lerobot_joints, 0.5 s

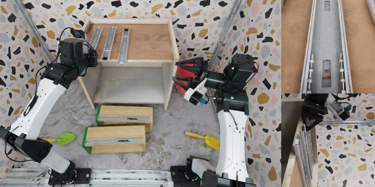R joints -13 63 82 -20 -83 -90, 235 -187 493, 34 94 0, 0 0 100, 66. L joints -24 91 108 -40 -20 -7, 436 178 427, 94 -3 -35, -4 -100 -1, 53. Camera -160 -49 878, 62 -1 -79, -2 -100 0
{"right_j1.pos": -12.7, "right_j2.pos": 63.4, "right_j3.pos": 82.3, "right_j4.pos": -19.9, "right_j5.pos": -83.5, "right_j6.pos": -89.6, "right_grip.pos": 73, "left_j1.pos": -24.4, "left_j2.pos": 91.1, "left_j3.pos": 108.2, "left_j4.pos": -39.5, "left_j5.pos": -20.4, "left_j6.pos": -6.6, "left_grip.pos": 58}

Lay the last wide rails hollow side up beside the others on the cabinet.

{"right_j1.pos": -12.7, "right_j2.pos": 63.4, "right_j3.pos": 82.3, "right_j4.pos": -19.9, "right_j5.pos": -83.5, "right_j6.pos": -89.6, "right_grip.pos": 73, "left_j1.pos": -33.4, "left_j2.pos": 79.5, "left_j3.pos": 110.1, "left_j4.pos": -52.1, "left_j5.pos": -31.0, "left_j6.pos": -9.9, "left_grip.pos": 59}
